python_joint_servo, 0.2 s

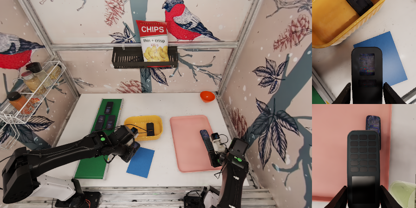R joints -30 49 31 -43 -19 -42, 213 -367 98, 56 4 -82, 23 -97 11, 45. L joints -50 77 53 -43 -5 -18, 208 76 110, 32 -23 -92, -53 -85 3, 46. Camera -131 -86 847, 68 4 -74, 4 -100 -1
right.servo_j([-0.525, 0.851, 0.543, -0.745, -0.329, -0.729])
right.gripper.move(0.045)
left.servo_j([-0.880, 1.352, 0.932, -0.745, -0.094, -0.317])
left.gripper.move(0.046)

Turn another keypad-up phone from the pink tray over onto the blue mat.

right.servo_j([-0.392, 0.719, 0.475, -0.717, -0.382, -0.749])
right.gripper.move(0.035)
left.servo_j([-0.836, 1.317, 0.897, -0.786, -0.099, -0.325])
left.gripper.move(0.036)
